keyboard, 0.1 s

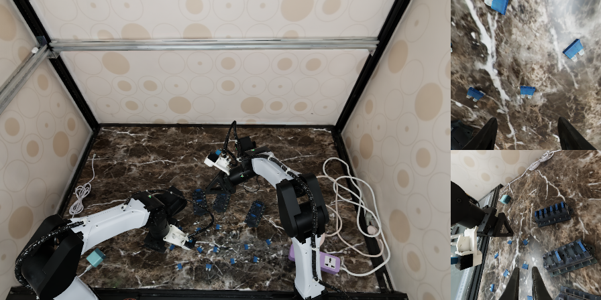R -61 791 450, -87 43 -23, 6 56 82, 14. L -208 881 306, -1 100 -3, -33 -3 -94, 64. Camera 929, -1 79 62, 100 1 0

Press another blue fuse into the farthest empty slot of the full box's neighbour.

R> r2 w1 L> f3
